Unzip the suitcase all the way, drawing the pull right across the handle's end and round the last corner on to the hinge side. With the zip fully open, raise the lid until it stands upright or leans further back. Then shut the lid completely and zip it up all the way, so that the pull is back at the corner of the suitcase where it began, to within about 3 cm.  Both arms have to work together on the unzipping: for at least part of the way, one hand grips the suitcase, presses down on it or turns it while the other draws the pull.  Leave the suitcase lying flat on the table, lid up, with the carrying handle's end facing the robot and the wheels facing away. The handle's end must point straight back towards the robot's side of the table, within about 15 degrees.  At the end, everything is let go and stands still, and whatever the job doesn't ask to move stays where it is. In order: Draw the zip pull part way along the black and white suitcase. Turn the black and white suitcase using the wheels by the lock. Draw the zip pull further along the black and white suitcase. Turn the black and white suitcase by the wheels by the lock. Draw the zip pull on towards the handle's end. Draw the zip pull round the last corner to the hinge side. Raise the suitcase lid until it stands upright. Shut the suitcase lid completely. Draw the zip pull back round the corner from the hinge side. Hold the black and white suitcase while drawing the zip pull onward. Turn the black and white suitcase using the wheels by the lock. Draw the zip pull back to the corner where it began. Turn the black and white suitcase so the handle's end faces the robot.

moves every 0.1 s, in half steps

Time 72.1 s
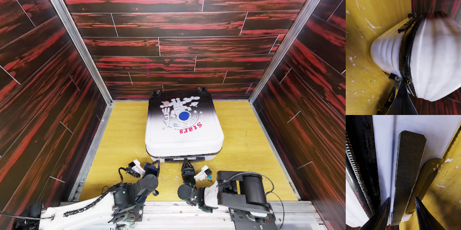C551 R515682316489516598519597487050 L479669310526543586518410540000

R497492490499500523500 L482472479504500559500
R496488471497492520500 L503456483485512558500
R493486450495484511500 L520448490470522554500
R467476448497470490500 L527426503458528541500
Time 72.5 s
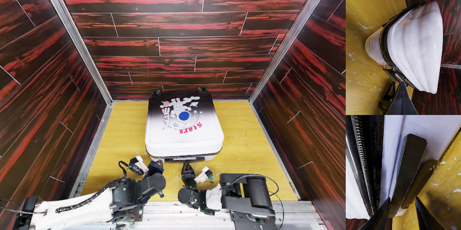C551 R515683313486518597528595487050 L483660308525551582534416541000

R440470455499460471500 L529416506451534531500
R417470471504454455493 L512420526450532519500
R399468480508448447493 L498426541450528509500
R393468482515452442487 L478454568449522508500
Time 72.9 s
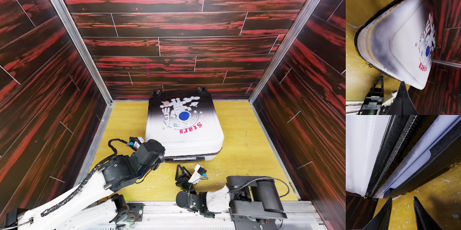C551 R505682308472524593565576500042 L486638317532568566539427556000

R397468484521456440490 L477474584449518508500
R412468488528470437491 L484504586455516510500
R427472491536482434500 L492522580461516511500
R437476492540496433500 L497542554473512510500
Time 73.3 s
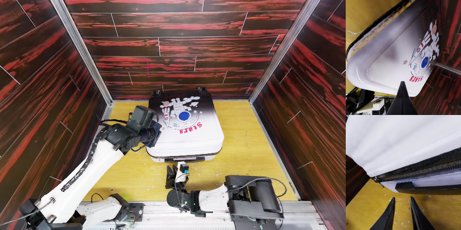C551 R493679306467524591590537523031 L483635334533580551541439568000

R444474494542506435500 L498548538486508508500
R450466497539512449500 L497550517493504508500
R456460500533514461500 L495550511496500508500
R467466499522512486500 L491548509497498510500
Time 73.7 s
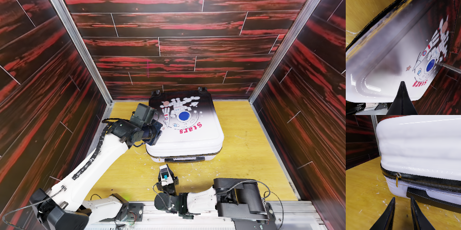C551 R485677306474517595596496527031 L483640335534582546543443570000

R472470498512510506500 L490540510497498510500
R482478496504508522500 L490528510499498508500
R486482495499506533500 L491518511500498507500
R489486495497504537500 L491516511500498507500
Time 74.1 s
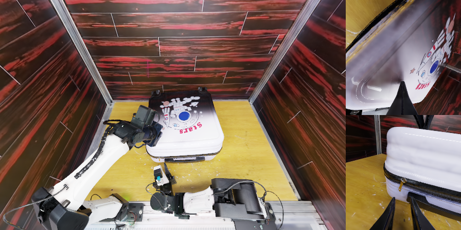C551 R483675307479514597595479524031 L483643335534583545544444570000

R489488495497504540500 L490516510499498508500
R488488494496504542500 L490516510499498508500
R488488494496504542500 L490516510499498508500
R488488494496502542500 L490516510499496508500
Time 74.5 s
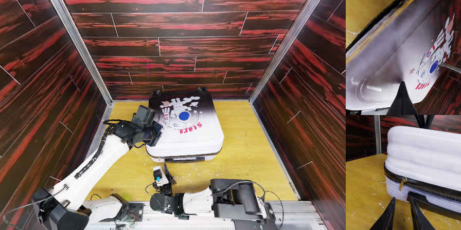C551 R483676307479513597595480523031 L483643335534583545544444570000

R490486497495502541500 L490516510499496508500
R493486498496502538500 L493514508499496506500
R496488501497502530500 L492514503498498507500
R497492500497502522500 L493514500496498505500
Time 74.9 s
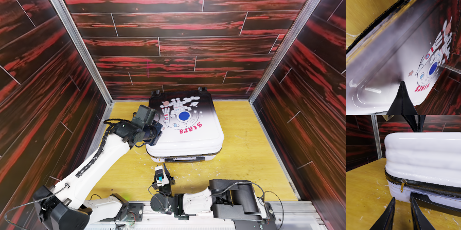C551 R482674306478511597597493522031 L483643337532582547544443569000

R497498500497500512500 L493514498495498504500
L495514496495498504500
L494514495495498504500
L495514494495500504500
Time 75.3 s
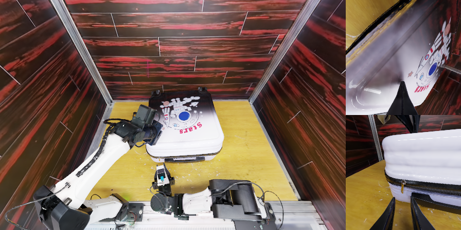C551 R482673306478511597598499522031 L483643337532582547544443569000

L495514494495500504500
L495514494495500504500
L495514494495500504500
L495512494495500504500
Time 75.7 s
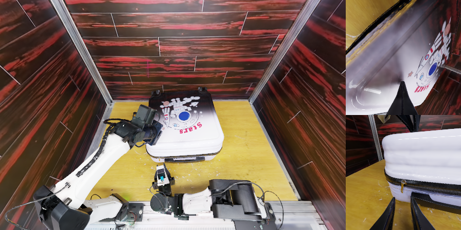C551 R482674306479511597598498522031 L483643337532582547544443569000

L495512494495500504500
L495512494495500504500
L495512494495500504500
L495512494495500504500
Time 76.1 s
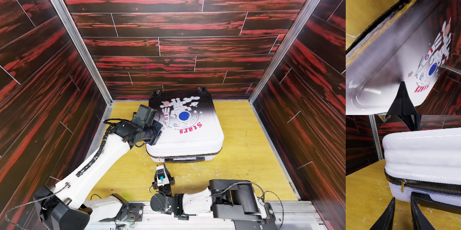C551 R482674306478511597597497522031 L483643337532582547544443569000

R501502502499500498500 L495512494495500504500
R502508503495502496500 L495512494495500504500
R504510505491504494500 L495512494495500504500
R505508506485506493500 L495512494495500504500
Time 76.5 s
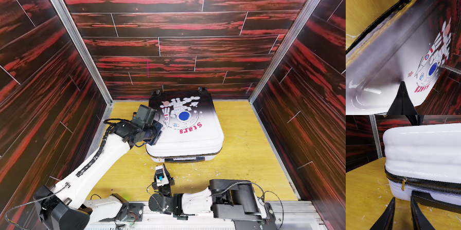C551 R481676306479514597597494522031 L483643337532582547544443569000

R505504514482508496500 L495512494495500504500
R507496517480510497500 L495512494495500504500
R504488526481512501500 L495512494495500504500
R504486536481512501500 L495512494495500504500
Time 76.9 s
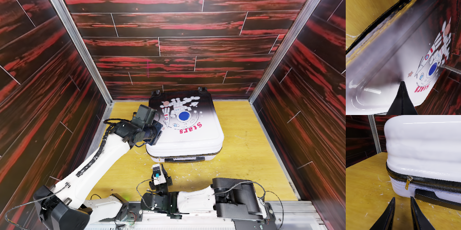C551 R479677306481522596598493521031 L483643337532582547544443569000

R507484544487512502500 L495512494495500504500
R506484542491510501500 L495512494495500504500
R508486531494506502500 L495512494495500504500
R507484522498506504500 L495512494495500504500
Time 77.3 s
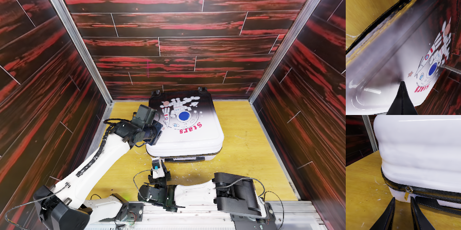C551 R478676312485528595598494518031 L483643337532582547544443569000

R506486515499504506500 L495512494495500504500
R507484512502504506500 L495512494495500504500
R507482512502506506500 L495512494495500504500
R507482512502506506500 L495512494495500504500
R507482512502506506500 L495512494495500504500
R507484512501504504500 L495512494495500504500
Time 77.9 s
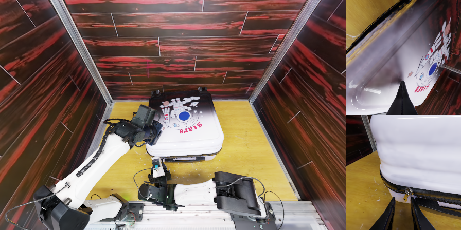C551 R479676312485529595598494517031 L483643337532582547544443569000

R506484508501504504500 L495512494495500504500
R504486505 L495512494495500504500
R501488502 L495512494495500504500
R500490500 L495512494495500504500
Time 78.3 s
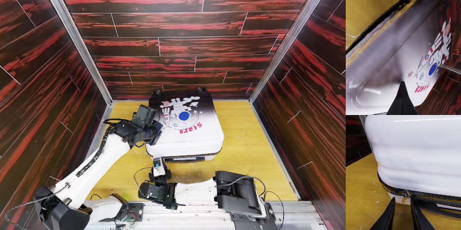C551 R479676313486529595599495516031 L483643337532582547544443569000

R500490500 L495512494495500504500
R500490500 L495512494495500504500
R500490500 L495512494495500504500
R498490501 L495512494495500504500
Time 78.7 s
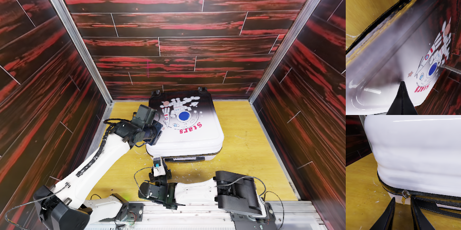C551 R479676313486529595599495516031 L483643337532582547544443569000

R498490501 L495512494495500504500
R498490501 L495512494495500504500
R498490501 L495512494495500504500
R498490501 L495512494495500504500
R498490501 L495512494495500504500
R498492501502500503469 L495512494495500504500
R498492501502500503469 L495512494495500504500
R498494501502500503488 L495512494495500504500
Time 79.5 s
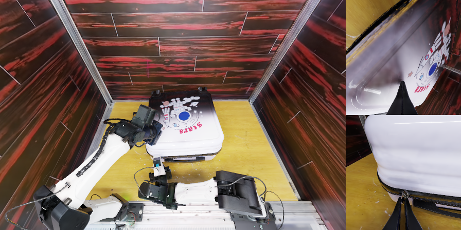C551 R479675313486529595599495516008 L483643337532582547544443569000

R498494501501500502493 L497512492494500502500
R498494501501500502493 L497512492494500502500
R498494501501500502493 L497512492494500502500
R498494501 L497512492494500502500
R498494501 L497512492494500502500
R498494501 L497512492494500502500
R498494501 L495512494494500502500
R498494501 L497512492494500502500
R498494501 L497512492494500502500
R498496501 L497512492495500504500
R498496501 L497512492494500502500
R500496500 L498512494
R500496500 L498510494
R500496500 L498510494
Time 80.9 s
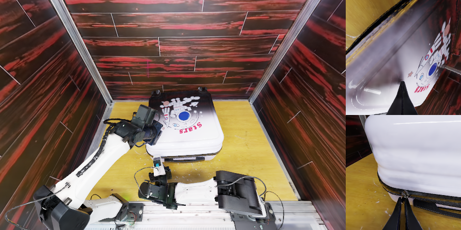C551 R479675313486529595599496516008 L483643337532582548544443569000

R500496500 L498512494
R500496500 L498510494
R500496500 L498510494
R500496500 L498510494
R500496500 L498512494
R506496501 L498512494
R510494500500498503493 L498512494
R526494501 L498510494
R541496502498496504493 L498510494
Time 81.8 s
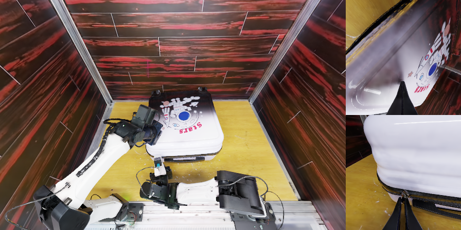C551 R481675313484529594598496518008 L483643337532582548544443569000

R560496504497496502493 L498510494
R574498506497496502493 L498510494
R582500507497496500493 L498512494
R586502506499498498493 L498510494
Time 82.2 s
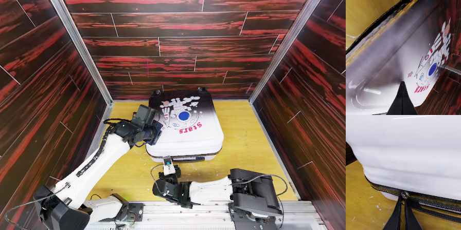C551 R490675314478533592597498524008 L483643337532582548544443569000

R589502507498498497493 L498510494
R592504507499500496493 L498512494
R594506506499500496493 L498512494
R594508506499498496493 L498510494
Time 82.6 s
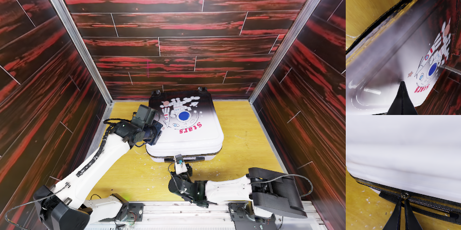C551 R503675314473535590596498529008 L483643337532582548544443569000

R594508506498498494493 L498510494
R591510506498496494493 L498512494
R585512505497496492493 L498512494
R580514504495494494493 L498512494
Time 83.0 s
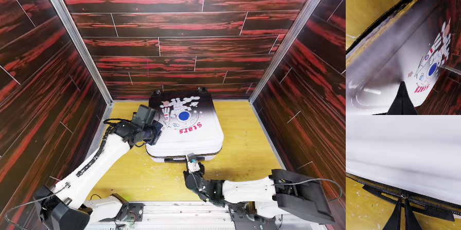C551 R516675314470538587594497534008 L483643337532582548544443569000

R574516503494494492493 L498510494
R571518503496494491493 L498510494
R566518502496494491493 L498512494
R563518501496494491493 L498512494
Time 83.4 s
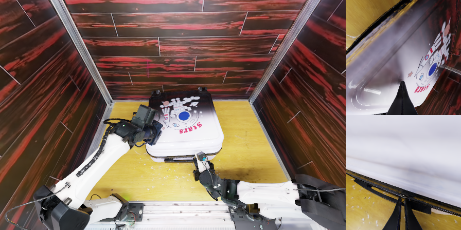C551 R526675315466540585592497539008 L483643337532582548544443569000

R557520500496494491493 L498510494
R554520500494494492493 L498510494
R549522499493492490493 L498512494
R546522499493492490493 L498510494
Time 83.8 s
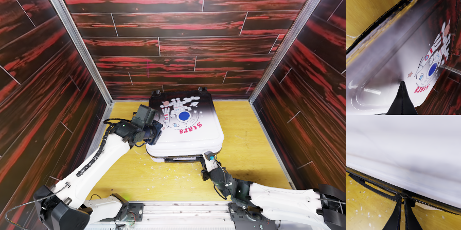C551 R535675315463542583591497542008 L483643337532582548544443569000

R542524497493490490493 L498510494
R539524496491488491493 L498510494
R537526493491486491493 L498510494
R534526492491484491493 L498510494
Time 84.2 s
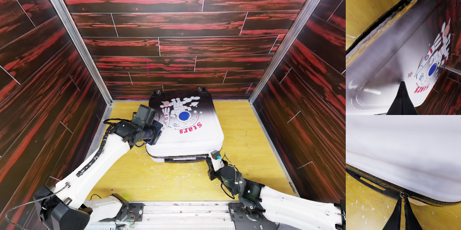C551 R541675315461543581589497545008 L483643337532582548544443569000

R530526490490482493493 L498510494
R526528488490478493493 L498510494
R522526486488474494493 L498510494
R518524484489470495493 L498510494
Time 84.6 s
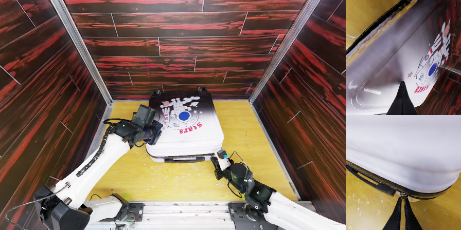C551 R549675316456544578586496550008 L483643337532582548544443569000

R513518483490466497493 L498510494
R507514485493462500493 L498510494
R500508490497456502493 L498510494
R495500494501452504493 L498510494
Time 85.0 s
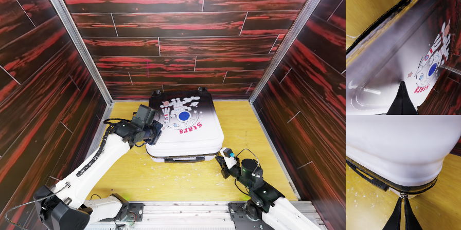C551 R555675317452545575583496556008 L483643338532582548544443569000

R495498496504450505493 L498510494
R493496498506448505493 L498510494
R492494499506446505493 L497510492
R492494499506446505493 L497510492
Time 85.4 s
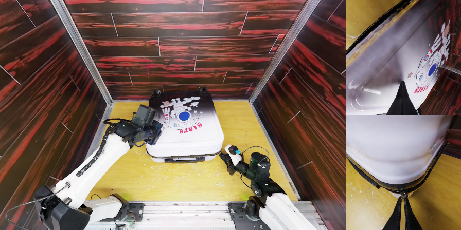C551 R561675321443543570576496565008 L483643338532582548544443569000

R492498499506444508493 L497510492
R492504496504442509493 L497510492
R493504500503440510493 L497510492
R492506503502442513493 L497510492
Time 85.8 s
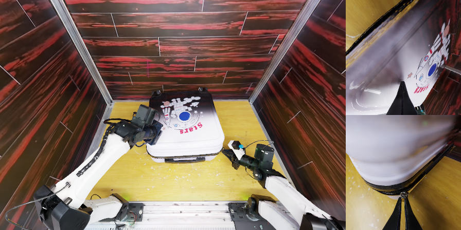C551 R565675326433543561565495575008 L483643338532582548544443569000

R491504511502444516493 L497510492495500504500
R491504519500446520493 L497510492495500504500
R488504531498452521493 L495510494495500504500
R485502541497458522493 L495510494495500504500
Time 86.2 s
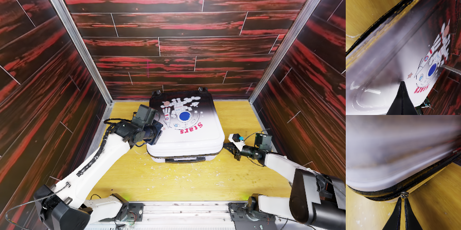C551 R567675335423543547549495587008 L483643338532582548544443569000

R483502542495466521493 L496510491495500504500
R483502545494472522493 L496510491495500504500
R485502543494478522493 L494510492495500504500
R483502542492480523493 L494510492495500504500
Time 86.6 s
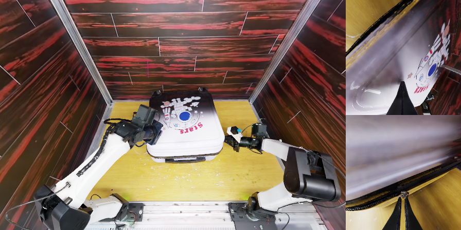C551 R567675344419543540541494591008 L483643338532582548544443569000

R485502533492482523493 L496510491495500504500
R486504528490484524493 L496510491495500504500
R486504518490486524493 L494510492495500504500
R487502512492490526493 L494510492495500504500
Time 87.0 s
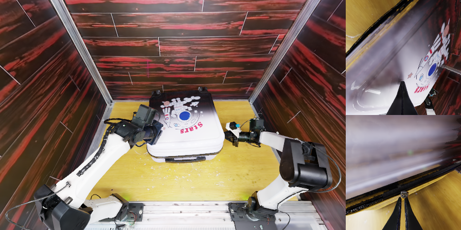C551 R567675350417543536537494593008 L483643338532582548544442569000

R486504505492490523493 L496510491495500504500
R486504501492492523493 L495510489494500505500
R486504501492492523493 L495510489494500505500
R486504498493492525493 L495510489495500504500
